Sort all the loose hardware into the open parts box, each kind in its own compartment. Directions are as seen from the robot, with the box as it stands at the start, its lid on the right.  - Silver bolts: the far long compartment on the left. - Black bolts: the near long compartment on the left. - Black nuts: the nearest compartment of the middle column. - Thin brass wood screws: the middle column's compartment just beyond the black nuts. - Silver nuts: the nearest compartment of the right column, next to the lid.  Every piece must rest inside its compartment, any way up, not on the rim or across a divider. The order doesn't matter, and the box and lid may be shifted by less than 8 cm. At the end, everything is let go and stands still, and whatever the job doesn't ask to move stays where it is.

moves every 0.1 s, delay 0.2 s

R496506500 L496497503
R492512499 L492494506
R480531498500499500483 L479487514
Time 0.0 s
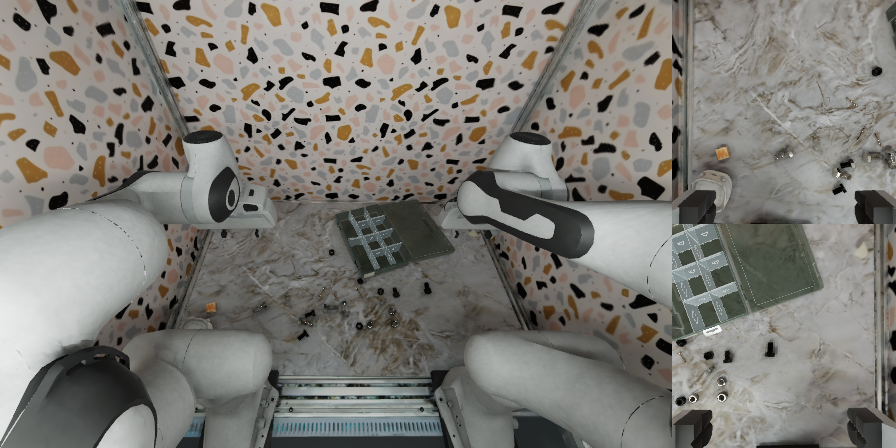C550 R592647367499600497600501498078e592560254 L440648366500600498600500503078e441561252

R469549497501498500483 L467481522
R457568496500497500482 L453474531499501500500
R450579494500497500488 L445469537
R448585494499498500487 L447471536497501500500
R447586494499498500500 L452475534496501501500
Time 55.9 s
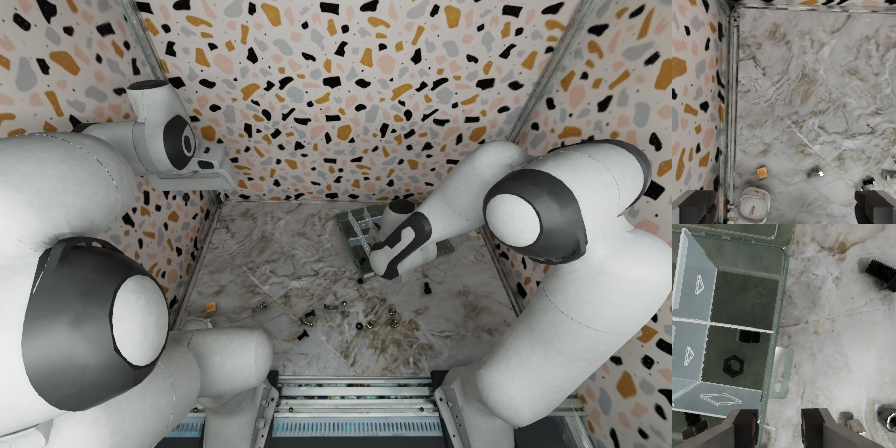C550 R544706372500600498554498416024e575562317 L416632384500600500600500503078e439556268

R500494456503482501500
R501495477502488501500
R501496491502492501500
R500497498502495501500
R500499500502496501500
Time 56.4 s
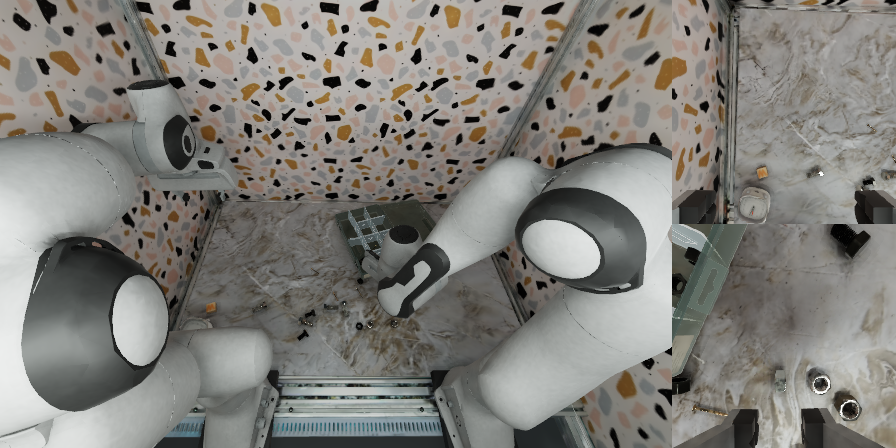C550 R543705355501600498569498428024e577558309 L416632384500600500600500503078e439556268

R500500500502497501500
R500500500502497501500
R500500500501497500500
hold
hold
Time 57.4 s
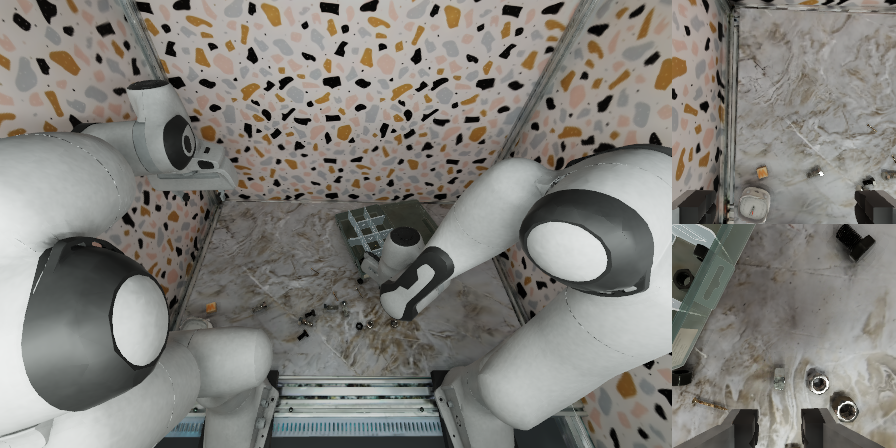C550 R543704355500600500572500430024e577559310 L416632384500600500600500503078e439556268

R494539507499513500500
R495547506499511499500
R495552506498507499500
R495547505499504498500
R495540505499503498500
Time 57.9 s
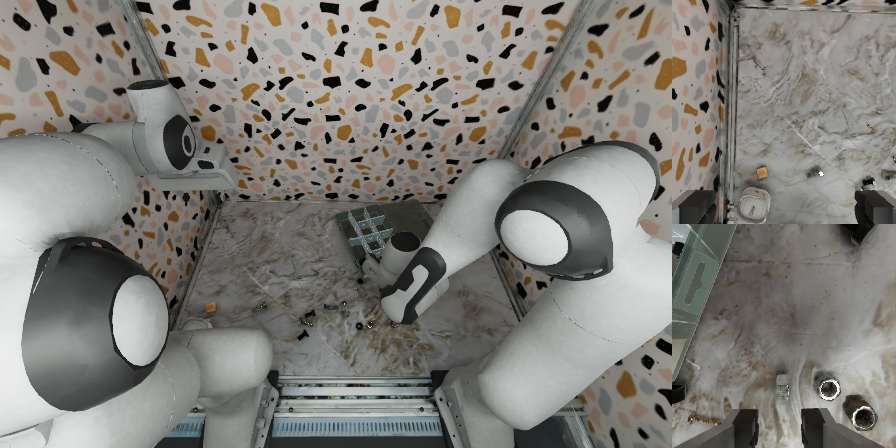C550 R543712355499600501565502424024e573562316 L416632384500600500600500503078e439556268

R496531504
R497523503
R498515502
R499510501
R499508501
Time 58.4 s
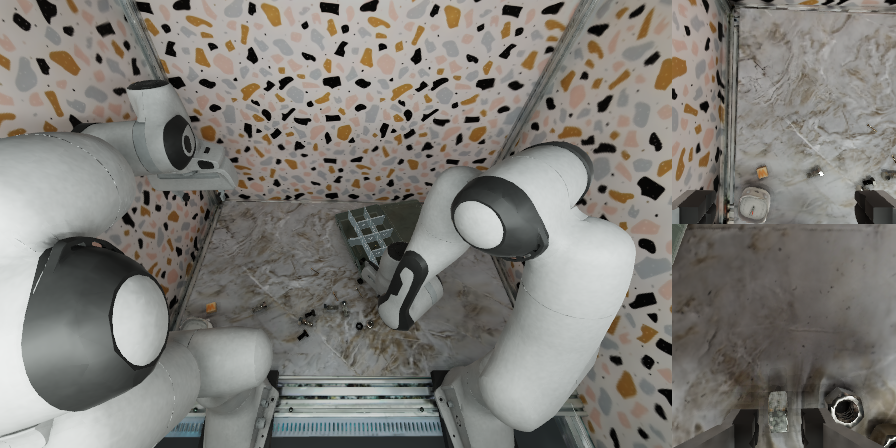C550 R543721355499600500564501423024e566569325 L416632384500600500600500503078e439556268

R499507502
R499507502
R499507502
R499507501
R498507501
R498507501
R498506502
R498504503
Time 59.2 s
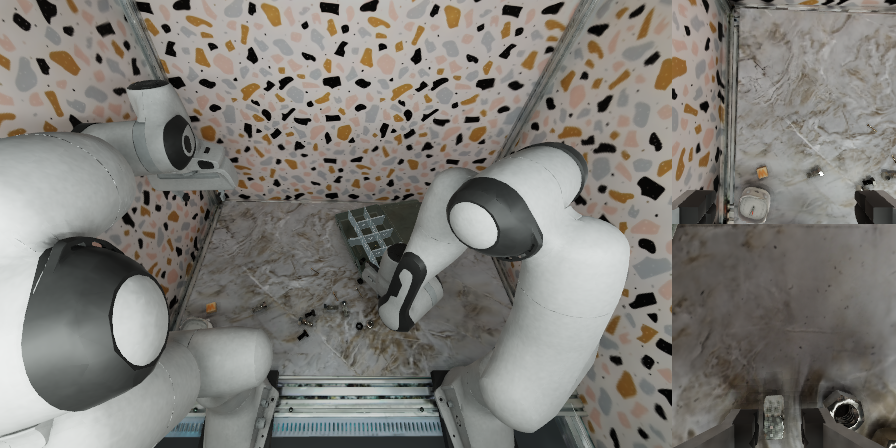C550 R543722354500600500563500422024e565570326 L416632384500600500600500503078e439556268

R499502503
R499500502
hold
hold
hold
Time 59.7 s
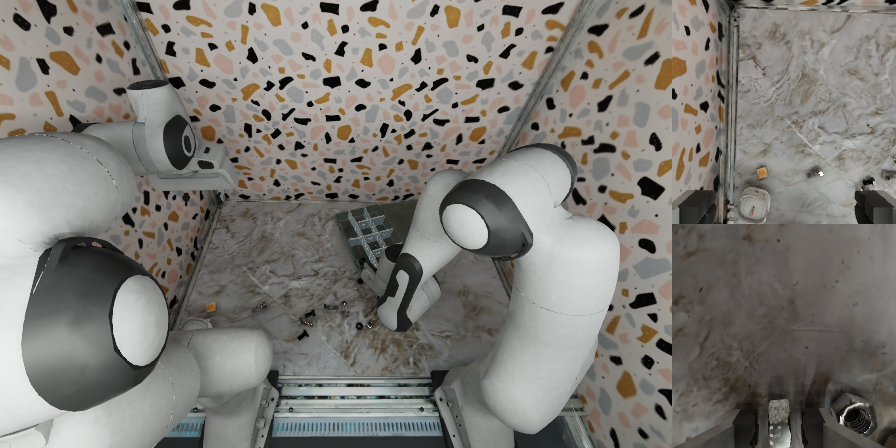C550 R543723355500600500563500422024e563571327 L416632384500600500600500503078e439556268

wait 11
R501499499500500500483
R501499499500500500483
hold
hold
hold
R501492501
R502485503
R509466519500504500490
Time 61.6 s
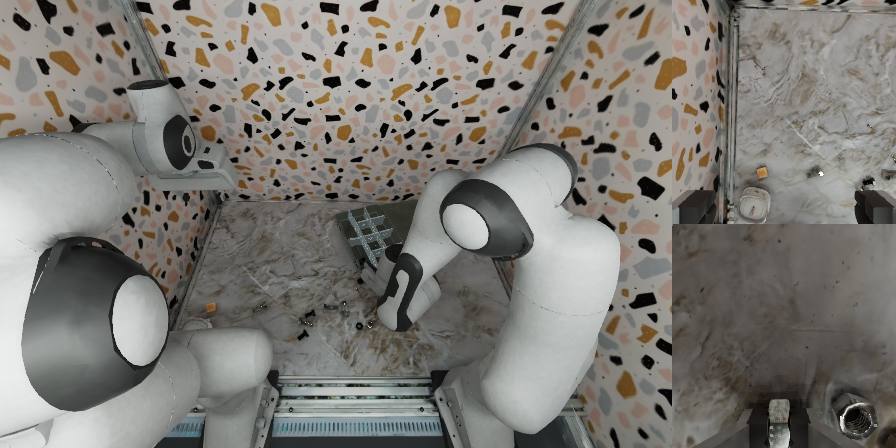C550 R543723355500600501563500422011e565569325 L416632384500600500600500503078e439556268

R516450533499508500490
R528444557499513500490
R536444576500516501490
R540459587500518501490
R540477589499518501490
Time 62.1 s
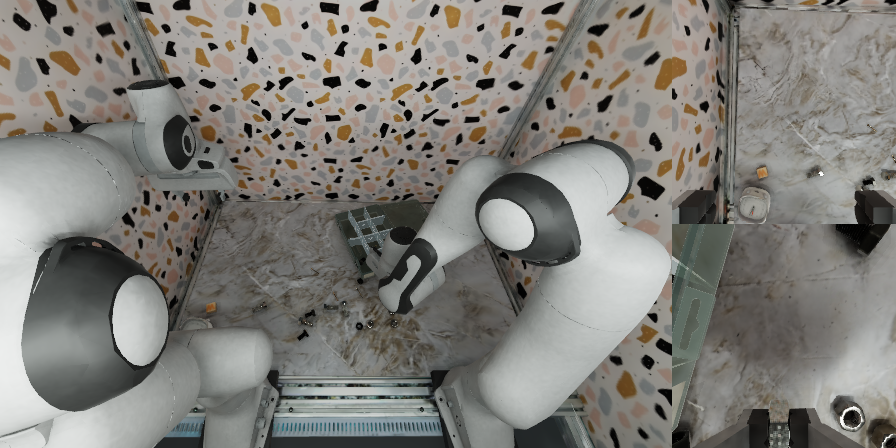C550 R550706371501600501552501414011e575563320 L416632384500600500600500503078e439556268

R533493578498516501490
R526505568498513500490
R515512548497509500490
R507516533497505501490
R502523519497503501490
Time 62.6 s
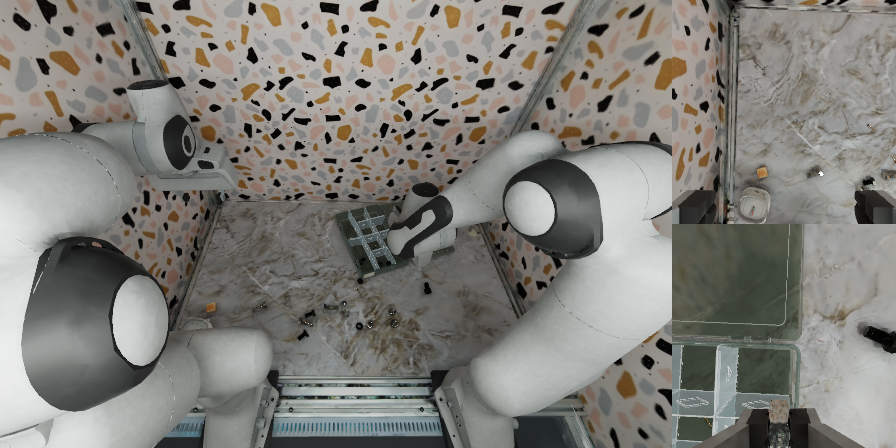C550 R562699394501600503536502407011e582562320 L416632384500600500600500503078e439556268

R500528512497502501490
R500536509
R500542509
R499545510
R498547511
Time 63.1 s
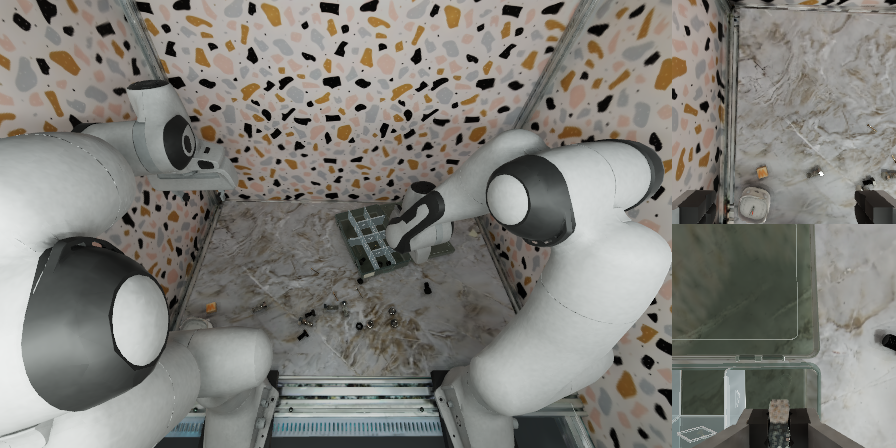C550 R563707396502600500533499406011e580567328 L416632384500600500600500503078e439556268

R498540511
R499533512
R499523512
R500516511
R499511511
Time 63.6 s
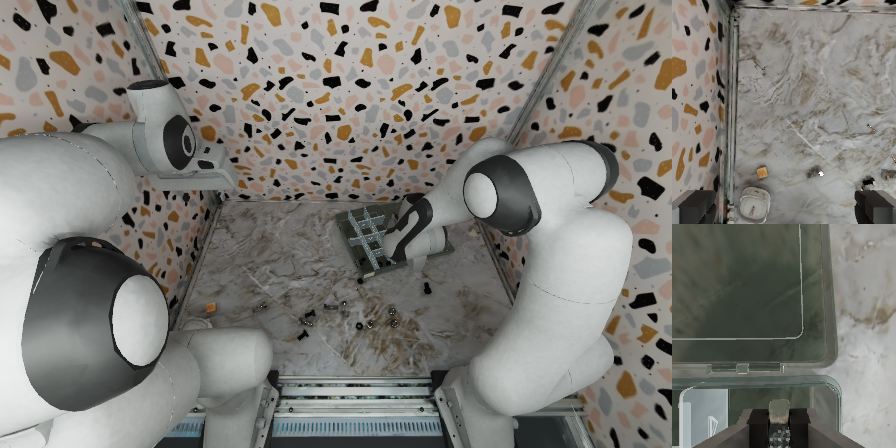C550 R563717396502600499533499405011e577572335 L416632384500600500600500503078e439556268

R499509510
R500509507
R501510504
R502509503
R501508502
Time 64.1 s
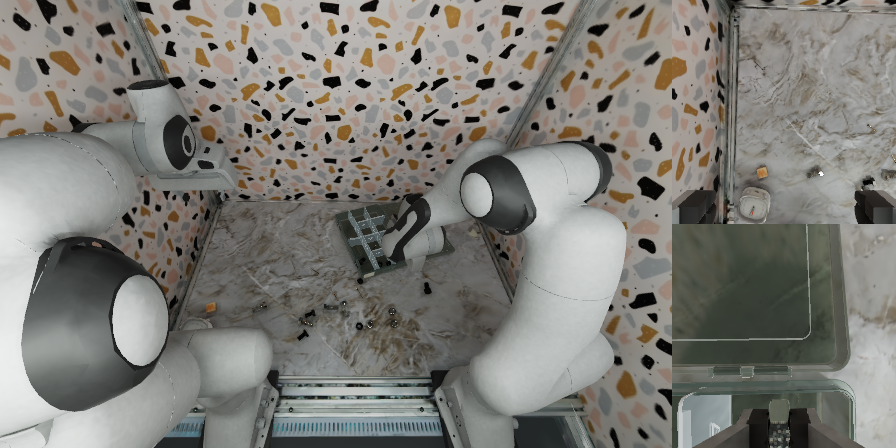C550 R563717397501600499532499405011e577573336 L416632384500600500600500503078e439556268

R501507503
R500506503
R500506503
R501506503
R501506503
R501505503
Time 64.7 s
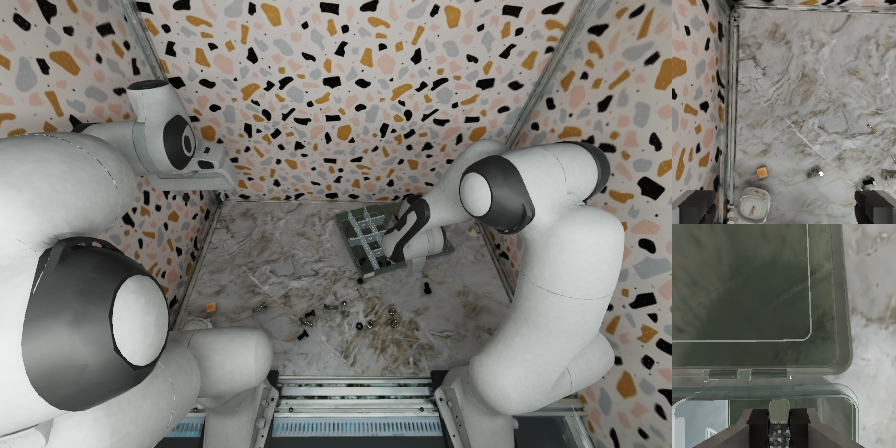C550 R563718397501600500533500405011e577573337 L416632384500600500600500503078e439556268

R500503503
R499501502
hold
hold
hold
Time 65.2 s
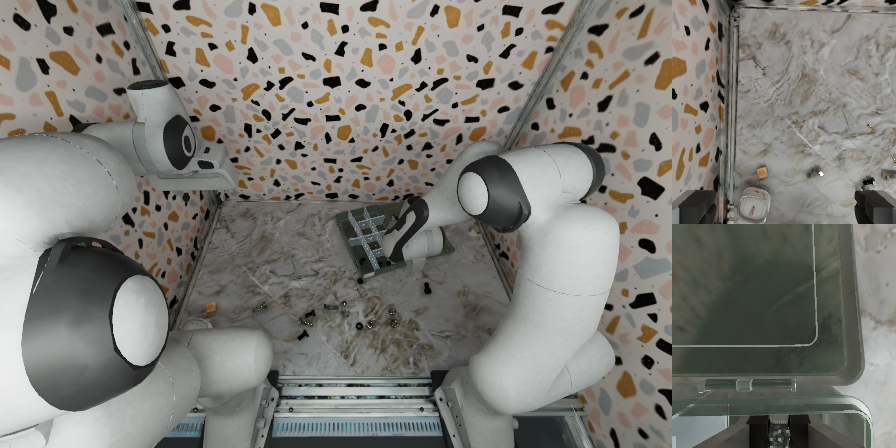C550 R563720398500600500533500405011e577574338 L416632384500600500600500503078e439556268

hold
hold
R500499499500500500514
R500499499500500500505
R500499499500500500505
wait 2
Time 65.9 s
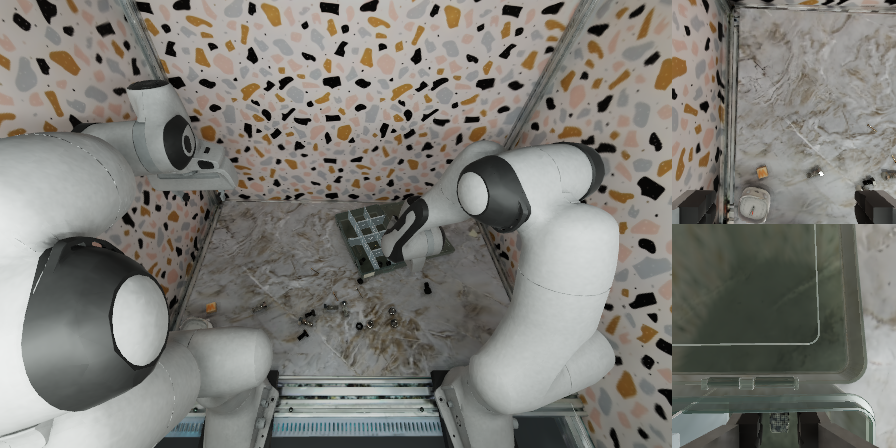C550 R563720398500600500533500406011e577574338 L416632384500600500600500503078e439556268

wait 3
R500492499
R500485498
R500469498
R500455496
R492453487499497499500
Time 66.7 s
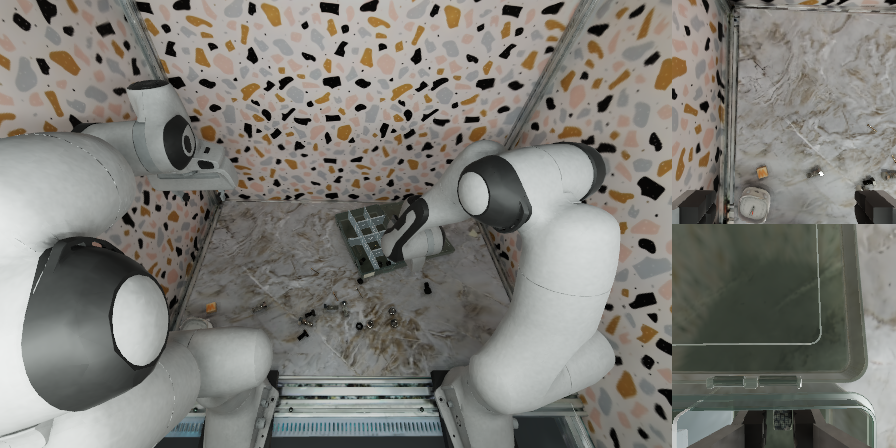C550 R563718399500600501533501406015e578573336 L416632384500600500600500503078e439556268

R484457478499494499500
R465471462499487499521
R450484449498482498521
R438492440498478498532
R432496436499476497521
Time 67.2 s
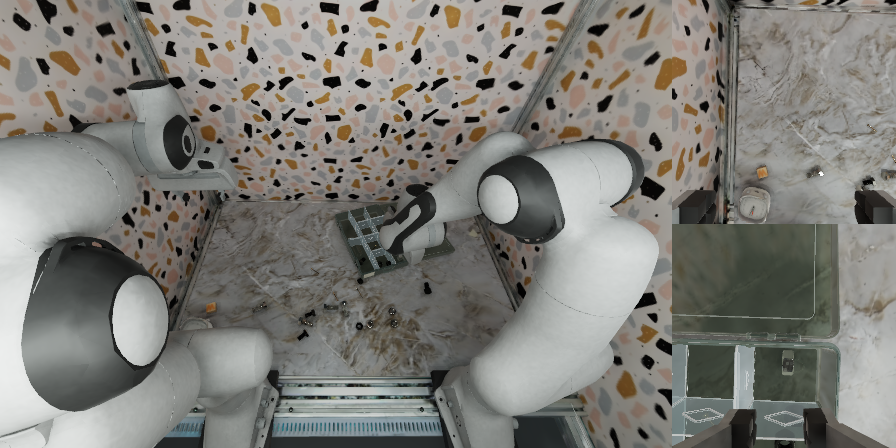C550 R554705394498600501541502409038e577566327 L416632384500600500600500503078e439556268

R431496436500476497513
R432496438501477498500
R433496440501477498500
R433496442501477499500
R434497443501477499500
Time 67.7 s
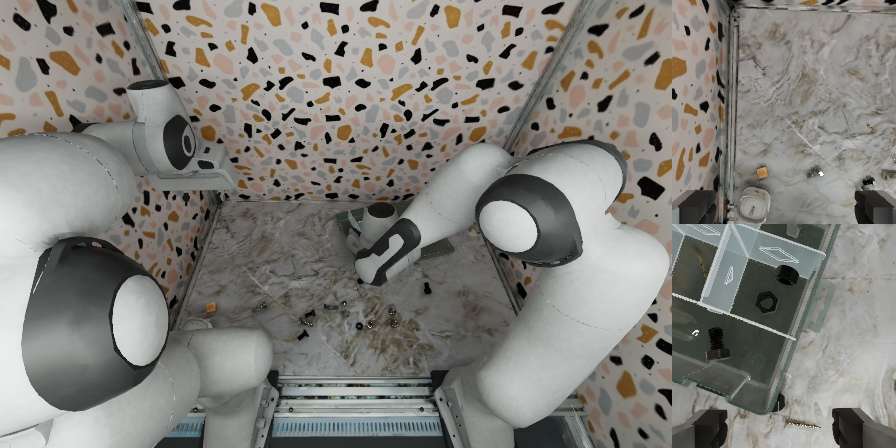C550 R524705371499600499568500427060e570564319 L416632384500600500600500503078e439556268

R432497445502477498500
R430498447502477498500
R429500448501477497500
R434504454501479497500
R439506460501482497500
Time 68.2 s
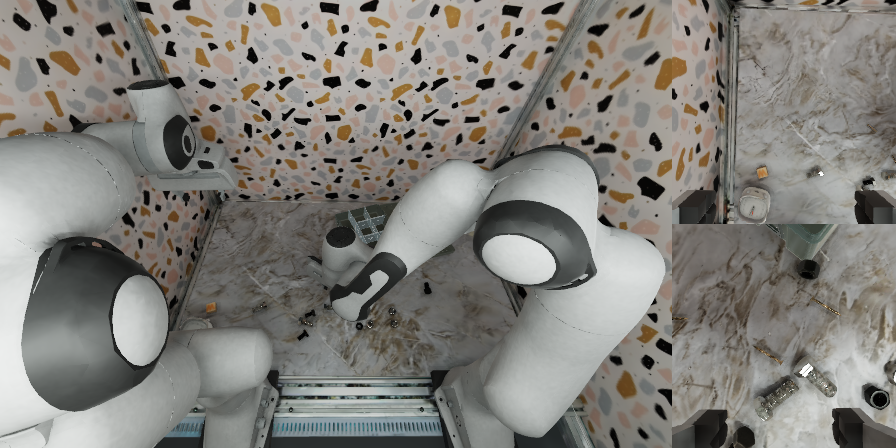C550 R494703346497600500589502455060e561565313 L416632384500600500600500503078e439556268

R455510473501487497500
R468513483500491496500
R483513494501495496500
R492511501501497496500
R497508504501499497500
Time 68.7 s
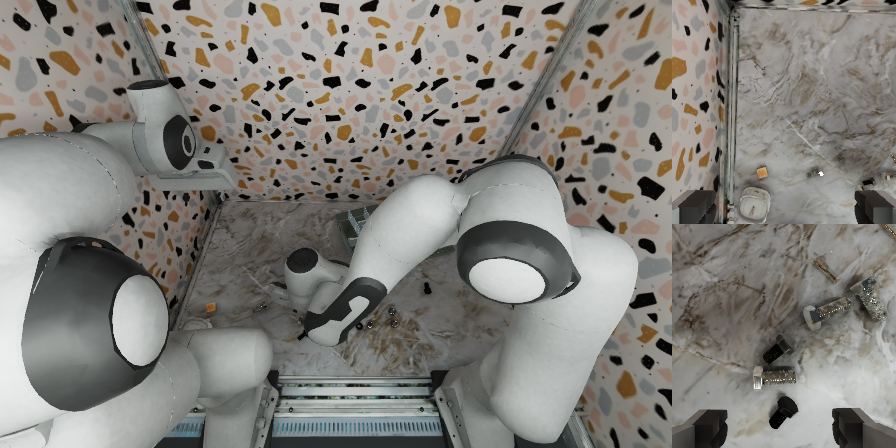C550 R480704335497600499595502469060e555568312 L416632384500600500600500503078e439556268

R499505504501500497500
R500504504502500497500
R500503504502500497500
R500503504501500497500
R500503502
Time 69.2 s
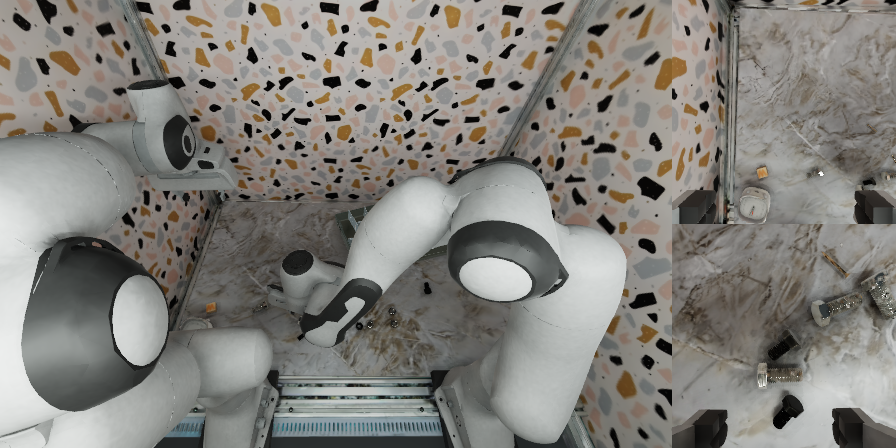C550 R479705336499600499595501470060e553569313 L416632384500600500600500503078e439556268

R499502501
hold
hold
hold
hold
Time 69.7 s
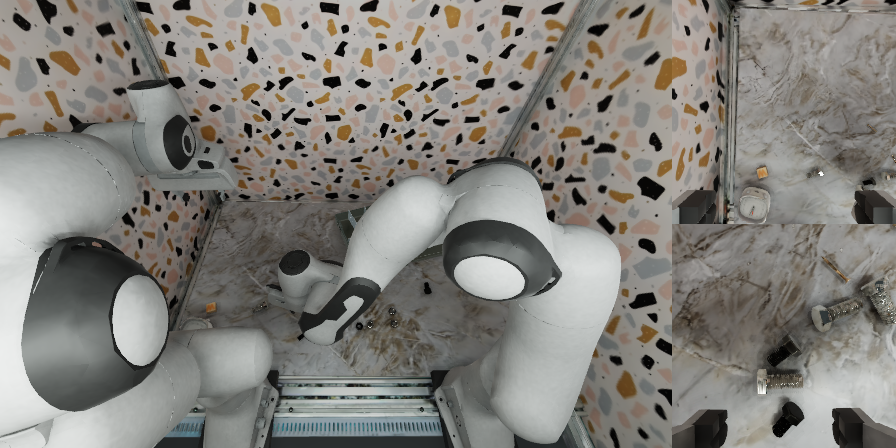C550 R479706336500600500595500469060e552570313 L416632384500600500600500503078e439556268

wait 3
R498505501
R495511503
R494524503
R493536504500501501500
R493543502
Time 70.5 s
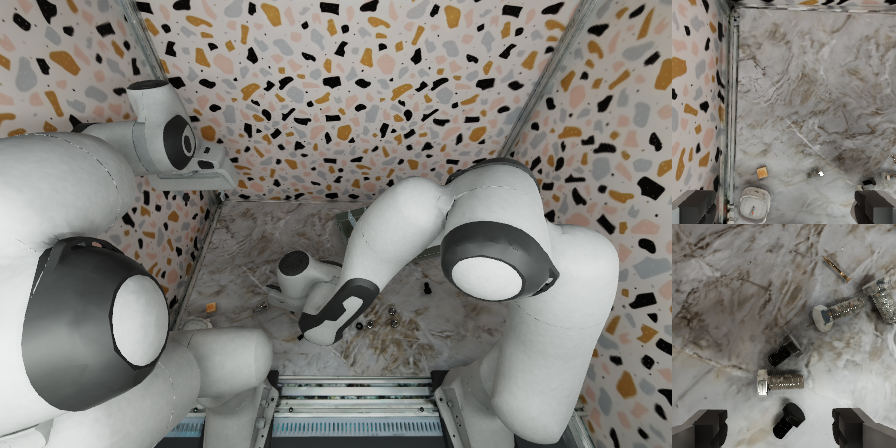C550 R479708337501600500595499469060e550572314 L416632384500600500600500503078e439556268

R493546501
R494539500
R494531500
R495521500
R497513500
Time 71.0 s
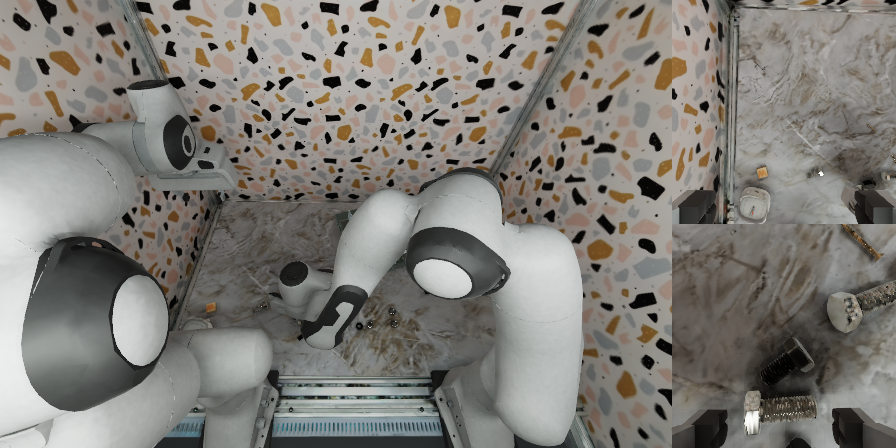C550 R479722337502600500595498469060e543579318 L416632384500600500600500503078e439556268

R499506499
R500501499
hold
hold
hold
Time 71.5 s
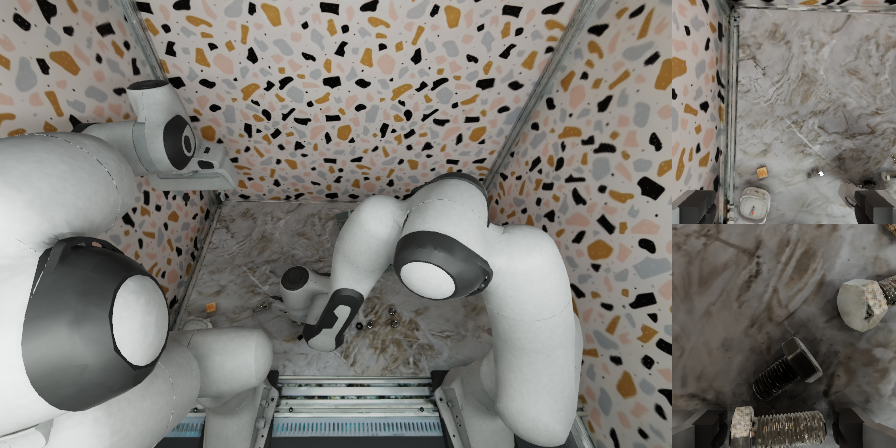C550 R479724337502600500595498469060e541581319 L416632384500600500600500503078e439556268

hold
R501500498
R502500498
R502500498
hold
hold
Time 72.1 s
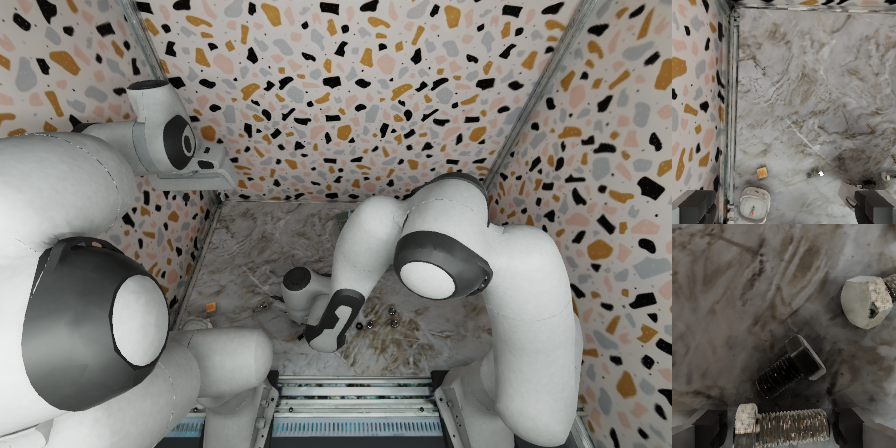C550 R479724337500600500595500469060e541581319 L416632384500600500600500503078e439556268

hold
hold
R500499500500500500476
R500499500500500500476
R500499500500500499490
R500499500500500499490
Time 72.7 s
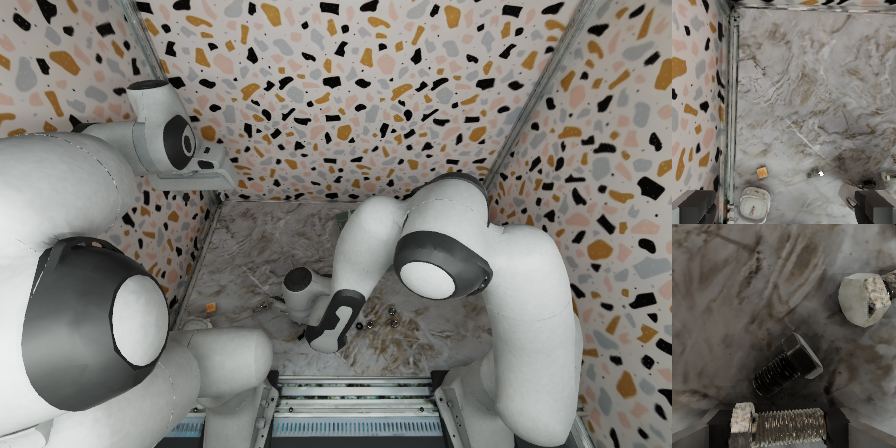C550 R479725337500600500595500469047e541581319 L416632384500600500600500503078e439556268

R500499500500500500490
R501493501
R501486501
R504469510500503499490
R508453519500505499490
R518444540499510499490
R525442556499514499490
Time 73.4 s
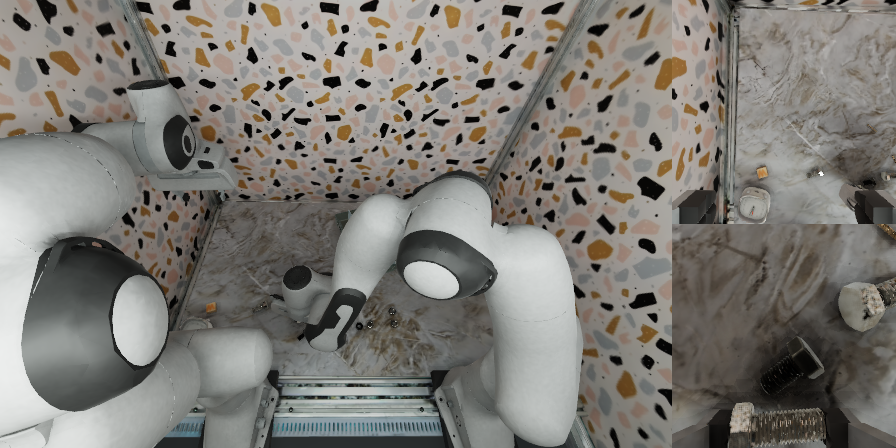C550 R478720339499600501595501467047e545578318 L416632384500600500600500503078e439556268

R533455570498517499490
R536469576497518499490
R536485577497519500490
R533495579497519500490
R528500580496519500490
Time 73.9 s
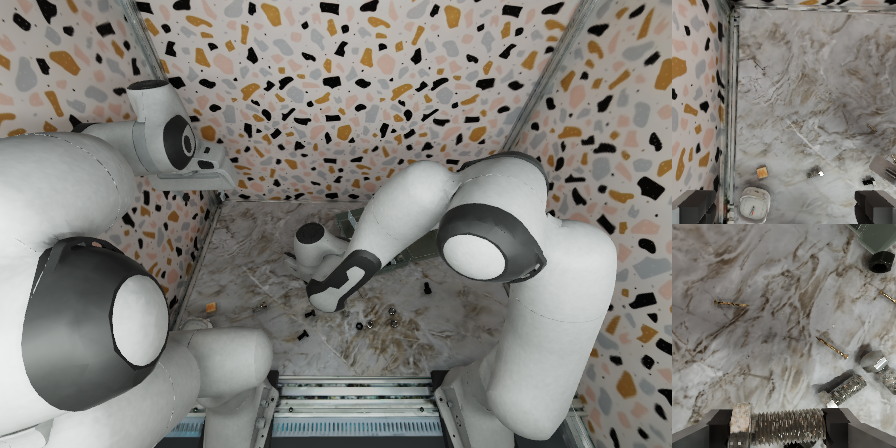C550 R490704365500600503585502447047e556571320 L416632384500600500600500503078e439556268

R524503581496519500490
R521505583496519500490
R520507585496519501490
R520508586496519501490
R520509587496519501490
